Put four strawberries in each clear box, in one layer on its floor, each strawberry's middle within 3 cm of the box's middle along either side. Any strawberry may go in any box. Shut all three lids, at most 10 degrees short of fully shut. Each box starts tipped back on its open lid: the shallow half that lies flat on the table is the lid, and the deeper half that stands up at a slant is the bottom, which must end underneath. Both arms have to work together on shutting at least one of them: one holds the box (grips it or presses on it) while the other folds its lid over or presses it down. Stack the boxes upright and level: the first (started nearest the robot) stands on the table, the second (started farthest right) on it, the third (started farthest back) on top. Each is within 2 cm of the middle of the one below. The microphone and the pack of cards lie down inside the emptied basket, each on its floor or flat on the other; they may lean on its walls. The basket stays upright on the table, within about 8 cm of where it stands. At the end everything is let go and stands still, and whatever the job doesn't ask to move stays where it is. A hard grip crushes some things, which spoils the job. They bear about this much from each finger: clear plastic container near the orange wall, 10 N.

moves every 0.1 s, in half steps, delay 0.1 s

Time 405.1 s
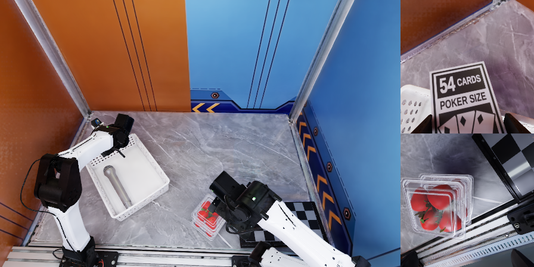C550 R522686311484598514578521441093 L395698399438567542560505580069

L582478480508530499490
L567478486508526499490
L565486488510526497490
L567494486508528497490
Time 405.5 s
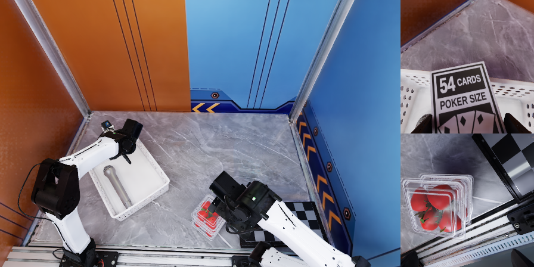C550 R522686311484598514578521441093 L406698396445566550570505571069

L566500482508528497490
L557520492508522497490
L539542502510514497490
L523558507510506497490
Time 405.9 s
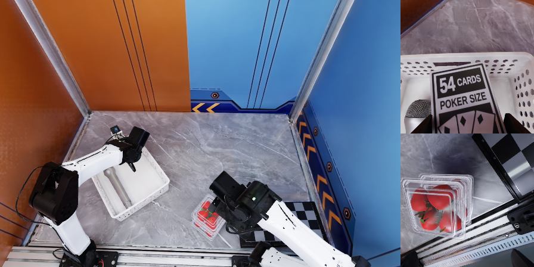C550 R522686311484598514578521441093 L414702392451567556578506562069

L514568510510504497490
L512570514510502497490
L512564514510502497490
L513550516510502497490
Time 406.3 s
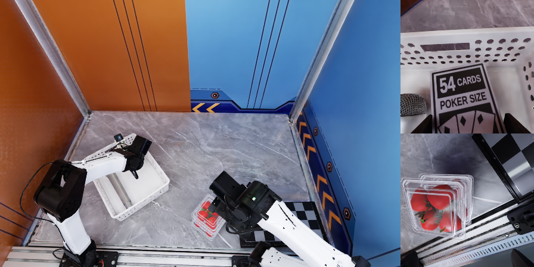C550 R522686311484598514578521441093 L414714391451567556579505562069

L513532516510502497490
L512524514510502497490
L510522513508502497490
L507524509506502499490
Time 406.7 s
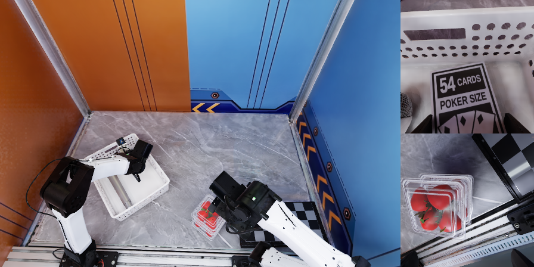C550 R522686311484598514578521441093 L415719392452566558579503562069

L507526507
L507524505
L507524505
L507522505
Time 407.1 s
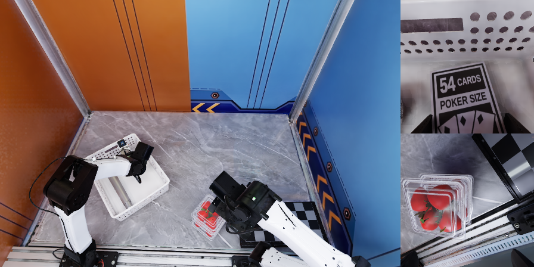C550 R522686311484598514578521441093 L415723392452566558579503562069

L507518503
L505512503
L507506503
L507504503
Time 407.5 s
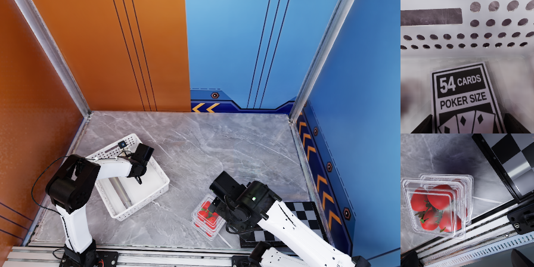C550 R522686311484598514578521441093 L415725392452566558579502562069

L505506503
L505506503
L504506501
L504504499
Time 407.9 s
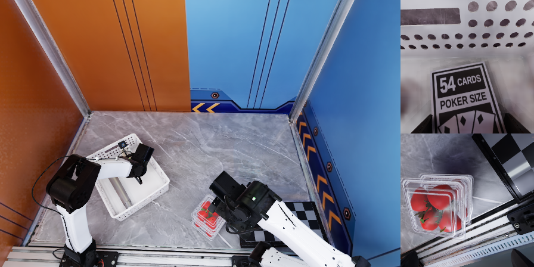C550 R522686311484598514578521441093 L416725393453565559579501562068

hold
hold
hold
hold
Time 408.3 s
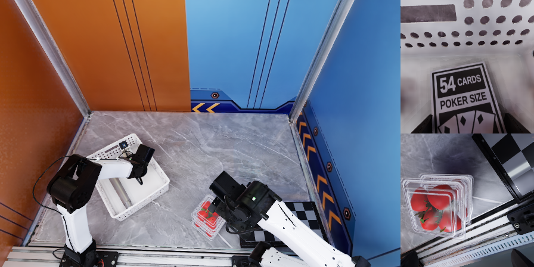C550 R522686311484598514578521441093 L416725393453565560579501561068

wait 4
L498500500500500500514
L498500500500500500511
L498500500500500500509
hold
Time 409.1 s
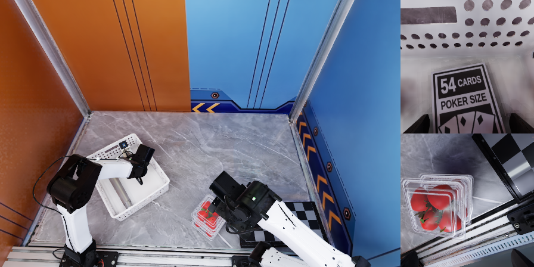C550 R522686311484598514578521441093 L416725393453565560579501561080

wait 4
L504484497
L505468495
L507450493
L509430495
L518404495505500495500
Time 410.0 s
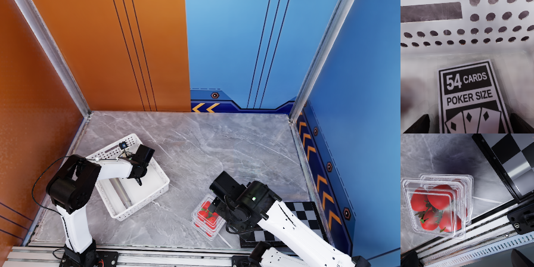C550 R522686311484598514578521441093 L416725391452566558579505561080

L519388491505500495500
L520378485505498495500
L517374477
L512388474
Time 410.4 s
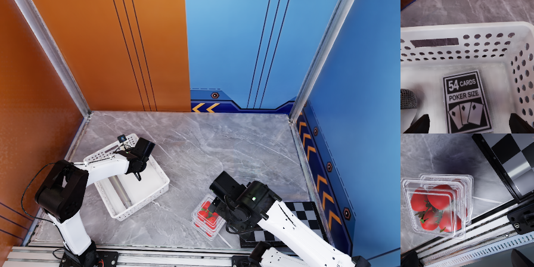C550 R522686311484598514578521441093 L419710390454565560581502559080

L506402473
L498436476
L495460482
L494474489
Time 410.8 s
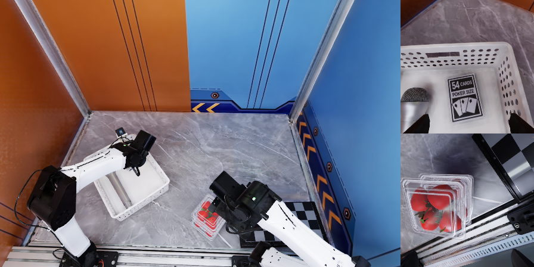C550 R522686311484598514578521441093 L421699388454566560580502559080

L497474494
L500472498506498497500
L500470500508498497500
L500472502508498497500
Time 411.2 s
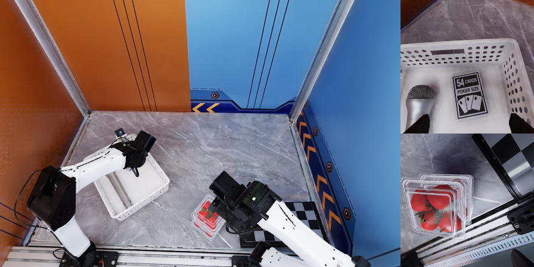C550 R522686311484598514578521441093 L420699387453566558580505560080

L501476504506498497500
L501488504
hold
L500504498
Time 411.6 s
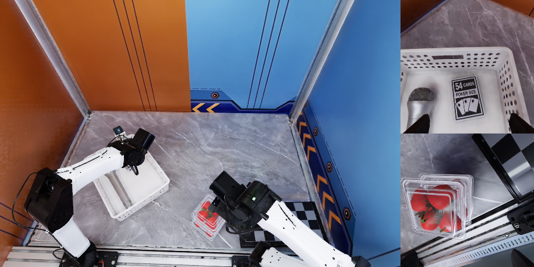C550 R522686311484598514578521441093 L421695387453565560579501561080

L500504498
L500504498
hold
hold
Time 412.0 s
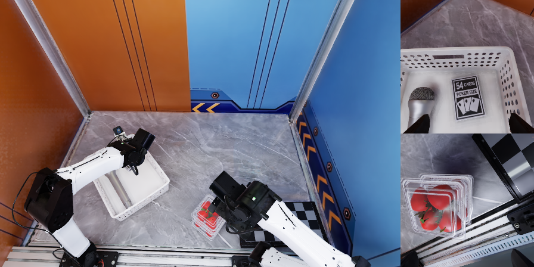C550 R522686311484598514578521441093 L421695387453565560579502561080

hold
hold
hold
hold
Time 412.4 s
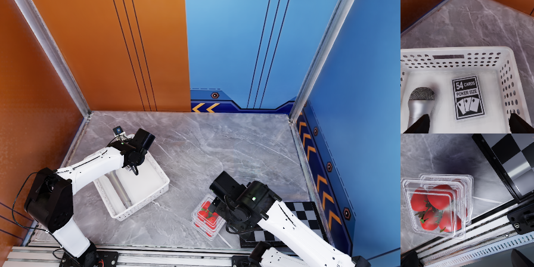C550 R522686311484598514578521441093 L421695387453565560579502561080

hold
hold
hold
hold
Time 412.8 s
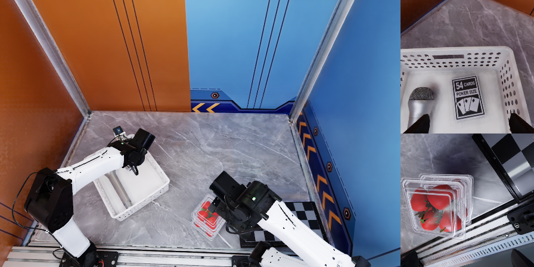C550 R522686311484598514578521441093 L421695387453565560579502561080

hold
hold
hold
hold
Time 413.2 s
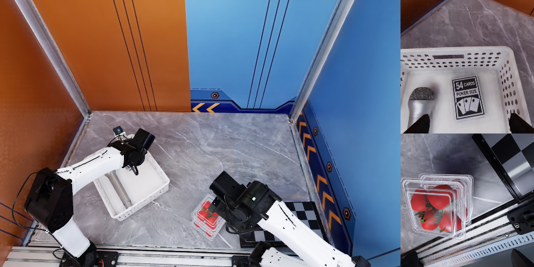C550 R522686311484598514578521441093 L421695387453565560579502561080

done
